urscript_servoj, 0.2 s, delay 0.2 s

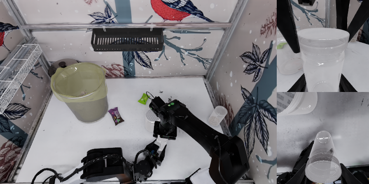R joints 32 83 68 -74 0 41, 211 -175 128, 1 2 -100, -16 -99 -2, 56. L joints -80 138 56 80 -46 -1, 203 -168 57, 83 -56 -1, -56 -83 0, 54. Camera -128 -56 873, 65 0 -76, -1 -100 -1
servoj([0.5575, 1.4556, 1.1872, -1.2865, 0.0029, 0.7142]) # right
rq_move(104) # right
servoj([-1.3991, 2.4143, 0.9837, 1.4038, -0.8020, -0.0215]) # left
rq_move(110) # left

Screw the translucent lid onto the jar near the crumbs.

servoj([0.5587, 1.4904, 1.1918, -1.2890, 0.0080, 0.4358]) # right
rq_move(146) # right
rq_move(146) # left
